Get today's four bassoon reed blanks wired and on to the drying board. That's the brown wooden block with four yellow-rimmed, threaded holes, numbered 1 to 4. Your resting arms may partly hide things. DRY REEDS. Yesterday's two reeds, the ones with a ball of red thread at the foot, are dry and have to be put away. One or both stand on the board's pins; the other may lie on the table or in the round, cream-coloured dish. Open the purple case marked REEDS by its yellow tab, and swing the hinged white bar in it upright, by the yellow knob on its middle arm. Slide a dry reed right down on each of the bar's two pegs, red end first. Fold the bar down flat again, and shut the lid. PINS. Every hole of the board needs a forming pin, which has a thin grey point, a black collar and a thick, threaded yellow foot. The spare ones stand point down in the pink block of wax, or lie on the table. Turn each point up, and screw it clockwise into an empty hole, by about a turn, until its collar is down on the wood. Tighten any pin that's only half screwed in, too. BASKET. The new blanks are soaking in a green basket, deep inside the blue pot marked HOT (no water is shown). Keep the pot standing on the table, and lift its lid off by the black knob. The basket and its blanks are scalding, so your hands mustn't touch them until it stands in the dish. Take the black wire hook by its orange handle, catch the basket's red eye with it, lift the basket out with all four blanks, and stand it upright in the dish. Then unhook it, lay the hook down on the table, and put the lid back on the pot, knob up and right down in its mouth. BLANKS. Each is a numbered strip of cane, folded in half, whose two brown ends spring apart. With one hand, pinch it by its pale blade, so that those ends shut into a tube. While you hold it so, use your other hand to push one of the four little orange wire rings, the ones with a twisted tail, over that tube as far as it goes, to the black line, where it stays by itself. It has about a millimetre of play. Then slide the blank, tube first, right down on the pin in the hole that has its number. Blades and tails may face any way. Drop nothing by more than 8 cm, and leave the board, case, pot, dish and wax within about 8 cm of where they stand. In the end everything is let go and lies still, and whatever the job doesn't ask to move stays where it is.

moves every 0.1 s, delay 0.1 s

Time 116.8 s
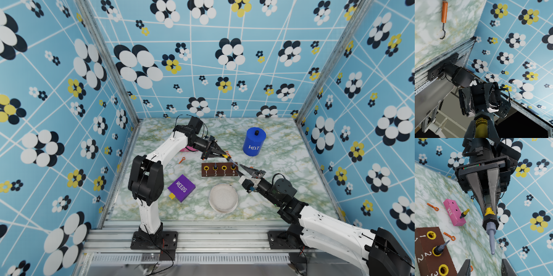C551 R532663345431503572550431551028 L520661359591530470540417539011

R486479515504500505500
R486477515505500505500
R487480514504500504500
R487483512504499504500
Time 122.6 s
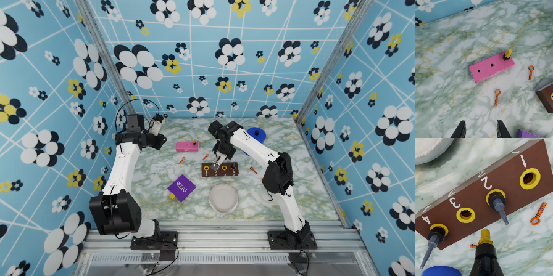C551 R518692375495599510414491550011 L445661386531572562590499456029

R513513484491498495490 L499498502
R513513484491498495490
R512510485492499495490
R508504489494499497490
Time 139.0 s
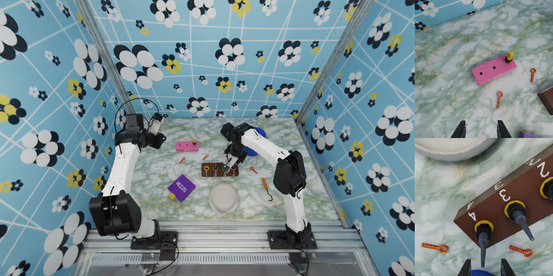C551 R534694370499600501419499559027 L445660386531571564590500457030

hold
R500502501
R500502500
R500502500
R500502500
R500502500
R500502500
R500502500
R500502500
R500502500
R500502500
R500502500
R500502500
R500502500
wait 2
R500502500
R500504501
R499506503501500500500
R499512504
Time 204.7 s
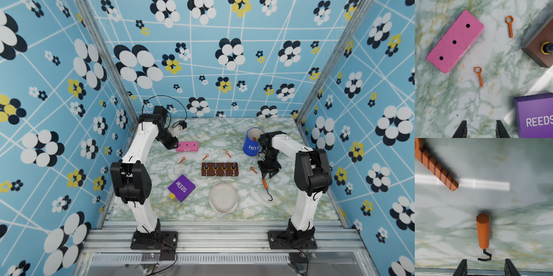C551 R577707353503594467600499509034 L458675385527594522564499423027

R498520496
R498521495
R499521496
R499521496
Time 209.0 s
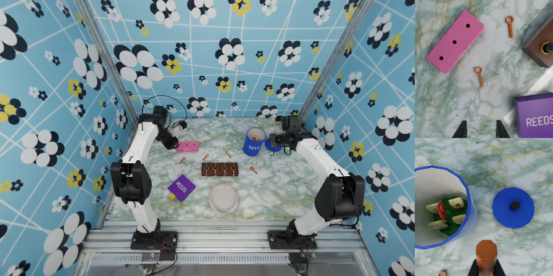C551 R586673395498575566600499504013 L458675385527594522564499423027

R464411544552479507490
R467442527537482506490
R473460517526486506490
R478462512521489506490
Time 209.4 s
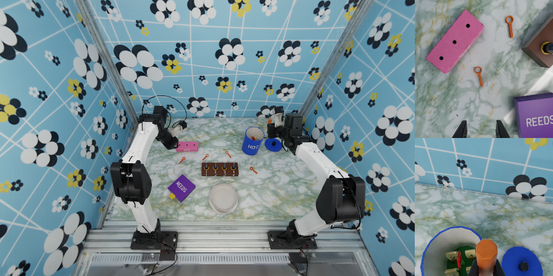C551 R580661407484548586598500518013 L458675385527594522564499423027

R484468508515493504490
R491470505512496503490
R496470505511498502490
R497471504511498502490
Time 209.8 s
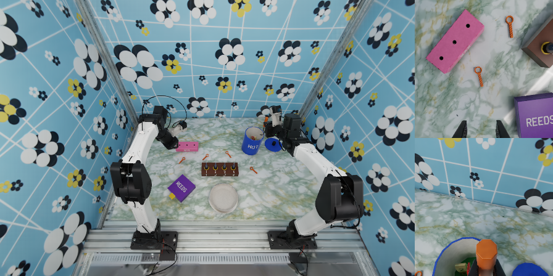C551 R576660409477542588597501525013 L458675385527594522564499423027

R497472504510498502490
R498474503509499502490
R499478502507500501490
R501482500505500501490
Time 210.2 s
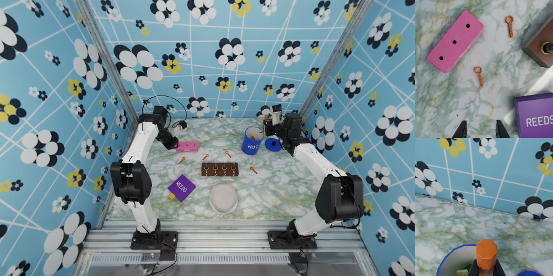C551 R575657410475538589596501526013 L458675385527594522564499423027

R501485499504500501490
R501487499503500501490
R501489499
R501493500
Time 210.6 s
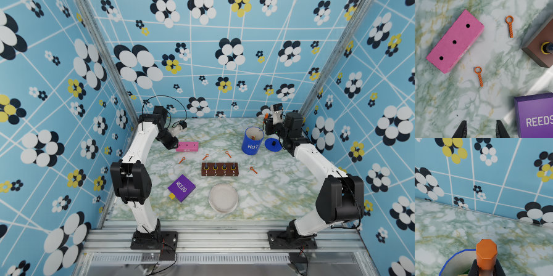C551 R574654410475534590596501527013 L458675385527594522564499423027

R501497500
hold
R501502500
R501502500
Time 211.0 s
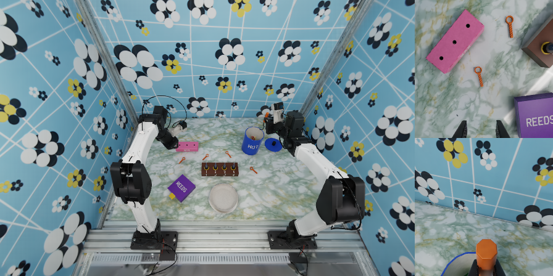C551 R574652410475533591596501527013 L458675385527594522564499423027

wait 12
R499502501
R499503502501500500490
R499506503
R499510505502500499490
R498516506
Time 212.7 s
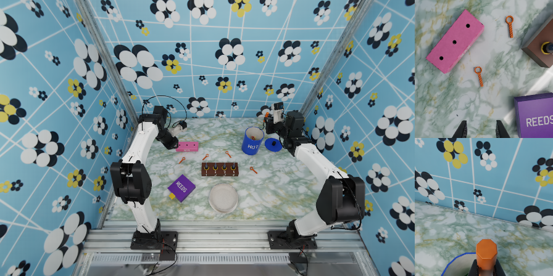C551 R574652410475532591596501527013 L458675385527594522564499423027

R498525507
R497534507
R497538507
R497537505
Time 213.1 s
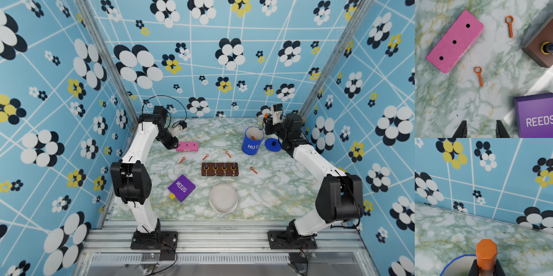C551 R574656411474531592596500527013 L458675385527594522564499423027

R498534504
R498531503
R498530503
R497527503
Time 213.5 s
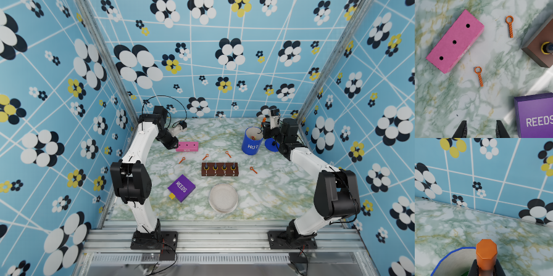C551 R574663411474532591596500527013 L458675385527594522564499423027

R497525502499501499490
R494521500
R493519499
R491519498
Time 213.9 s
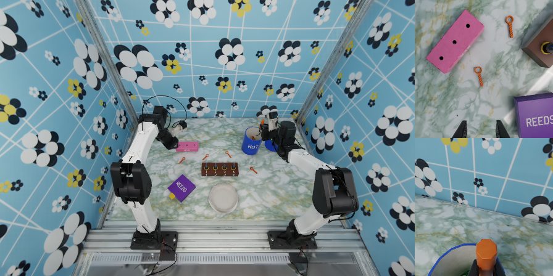C551 R573667411474531591596500528013 L458675385527594522564499423027

R490518497497502499490
R491515497496502499490
R492512496495502499490
R496505496495502499490
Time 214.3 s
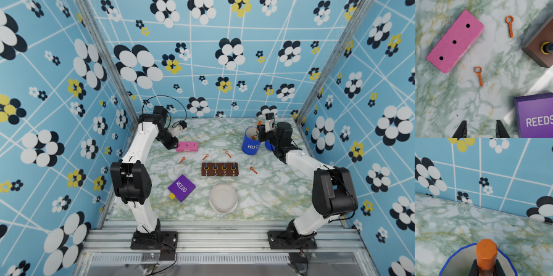C551 R569668410473531591596500529013 L458675385527594522564499423027

R497499496494502499490
R497489495495501500490
R498479495496501500490
R499471495497501500490
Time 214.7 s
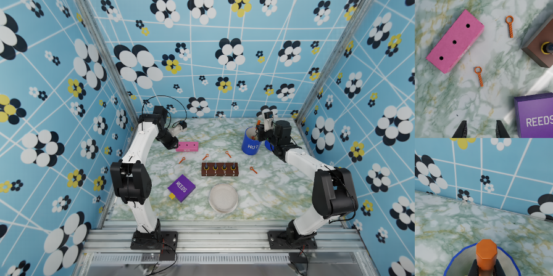C551 R568666410473535590596500528013 L458675385527594522564499423027

R500468496
R500469496
R500473496497501499490
R500475496497501499490
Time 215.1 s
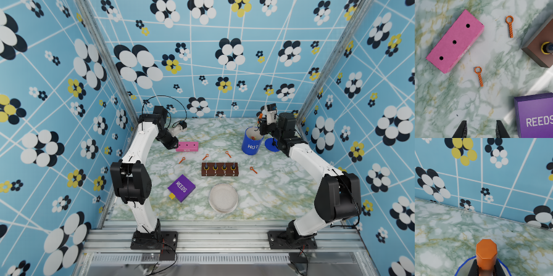C551 R568653410473534590596500528013 L458675385527594522564499423027

R500475496496501499490
R500473495497501499490
R500471495497501499490
R500473495497501499490
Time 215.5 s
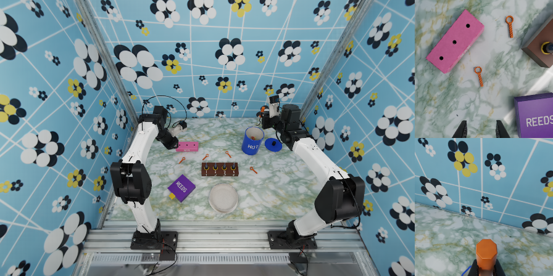C551 R568643411473534590596500528013 L458675385527594522564499423027

R500474496497501499490
R499478497
R499483499497501499490
R499492501497501499490
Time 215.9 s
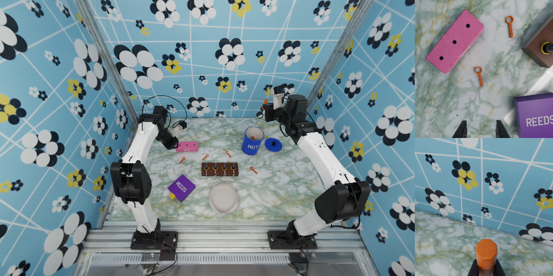C551 R568629410473531591596500528013 L458675385527594522564499423027

R499500503496501499490
R499507505496501499490
R499509506496501499490
R499511506497501499490
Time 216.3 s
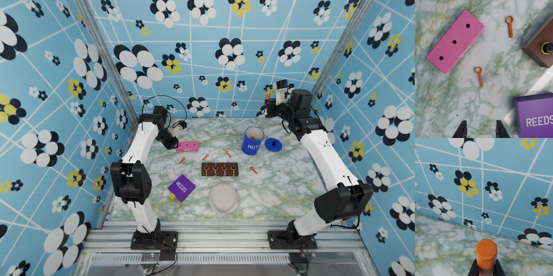C551 R568623409473530591596500528013 L458675385527594522564499423027

R499512506497501499490
R499512506497501499490
R499512506497502499490
R499512506497501499490
R499512506497501499490
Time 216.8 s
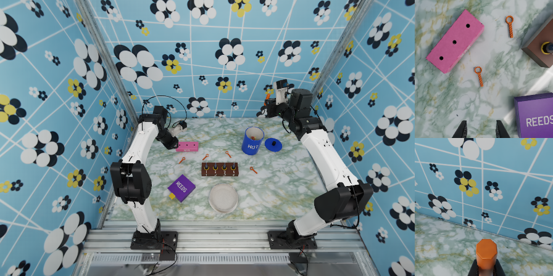C551 R568623409473531591596500528013 L458675385527594522564499423027

R499511505497501499490
R500507503
hold
R501498500
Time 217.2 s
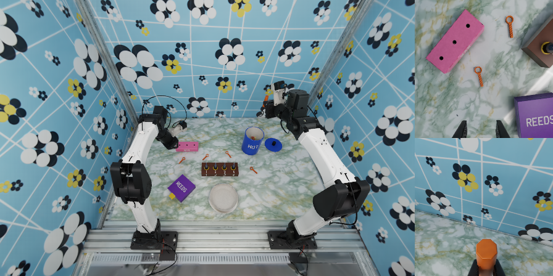C551 R567627410474534590596500528013 L458675385527594522564499423027

R500498500
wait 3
R499500501502499501490
R499501501503498501490
R498510502504497501490
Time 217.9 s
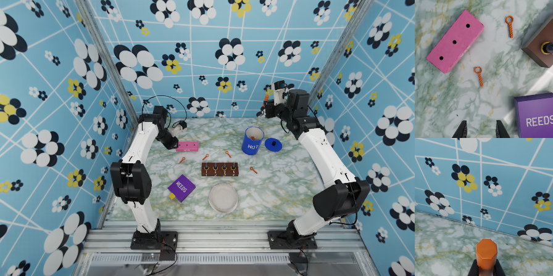C551 R567626411474533591596500527013 L458675385527594522564499423027

R499519502504496501490
R500527500504495501490
R500526498506494501490
R501523497507494501490
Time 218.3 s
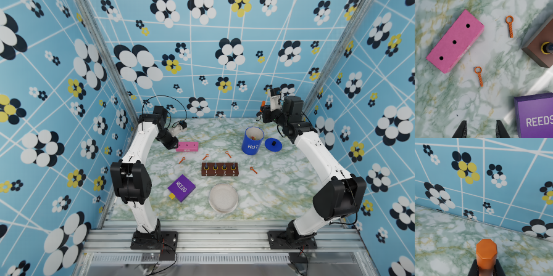C551 R566638412472536589595501530013 L458675385527594522564499423027

R503519496508494501490
R503514496508494501490
R502513496508494501490
R502509496507495500490
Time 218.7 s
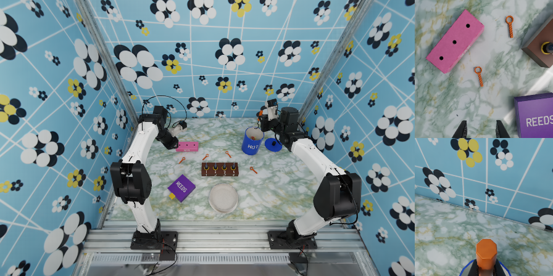C551 R567652411468537587594502533013 L458675385527594522564499423027

R502507496506495500490
R502503497504496500490
R502502497503497500490
R502500497503498500490
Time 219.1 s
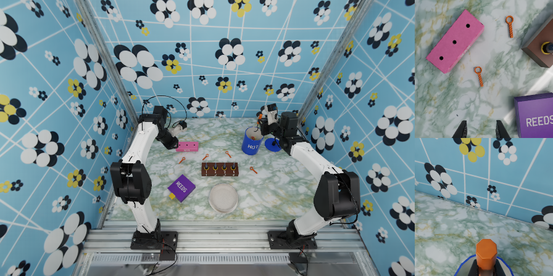C551 R568656411466535587593502536013 L458675385527594522564499423027

R501501497
R502501497
R502499497
R502499497
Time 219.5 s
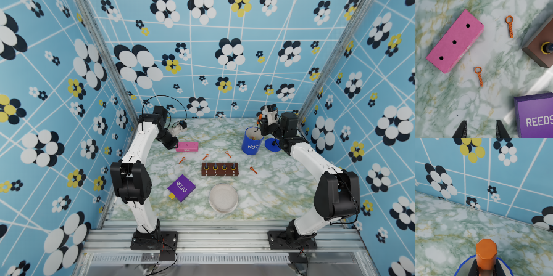C551 R567656411466534587593502536013 L458675385527594522564499423027

R502500497
R501499497
R500496498
R500494498
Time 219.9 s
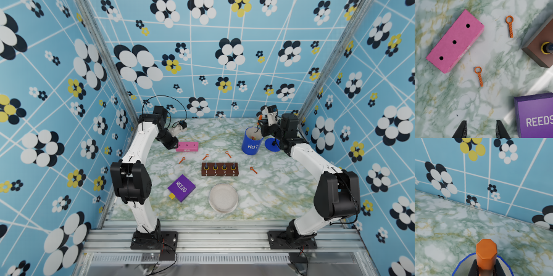C551 R568658410465534587593502537013 L458675385527594522564499423027

R500494499
R501495499
R500498499
hold
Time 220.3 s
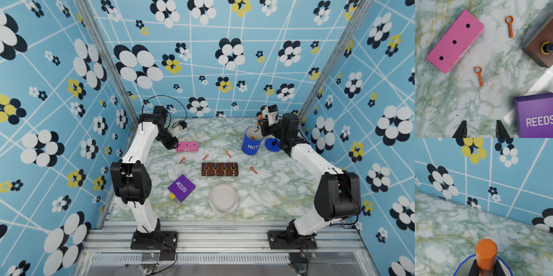C551 R568656410464533587593501537013 L458675385527594522564499423027

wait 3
R502501501
R503501502500501500490
R506504503501502500490
R509507504
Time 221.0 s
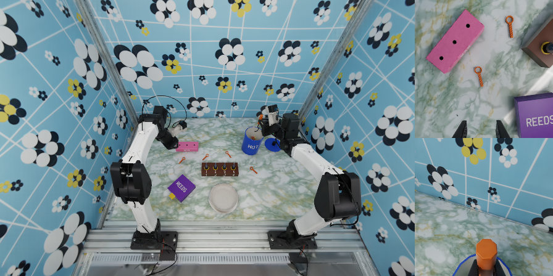C551 R568656410465533588593501537013 L458675385527594522564499423027

R511512505501503500490
R512514506501504500490
R508518506501503500490
R507522506
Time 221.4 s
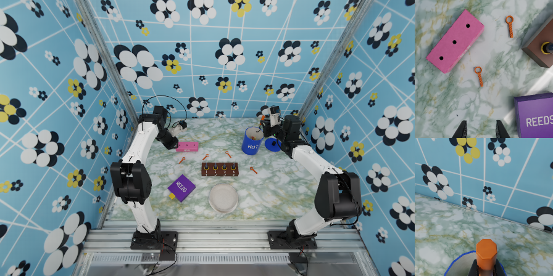C551 R571658410467531589594500535013 L458675385527594522564499423027

R505526506
R504529507
R502530506
R502529506
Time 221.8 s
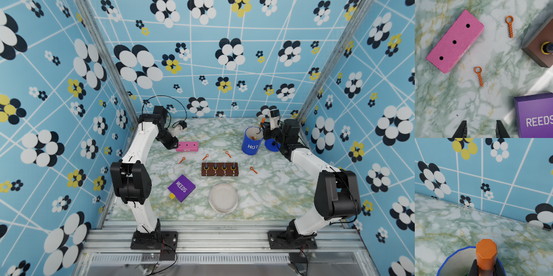C551 R572663410467530590594500534013 L458675385527594522564499423027

R501524505498502500490
R500520505497502500490
R497517503497502500490
R494516502497502500490
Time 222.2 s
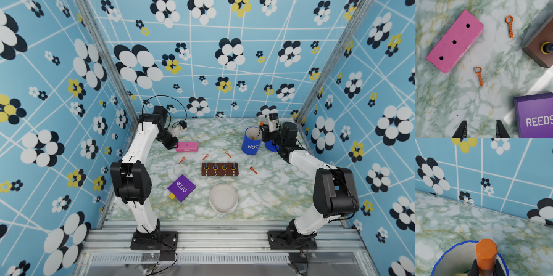C551 R572667410467530590594500534013 L458675385527594522564499423027

R492517501497502500490
R489515500497502500490
R488513500497502500490
R490511500497502500490
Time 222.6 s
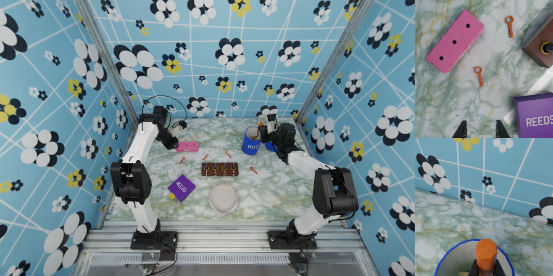C551 R570669410468530590594499534013 L458675385527594522564499423027

R492511500497502501490
R493511499497501501490
R494511499496501501490
R495510500496501501490
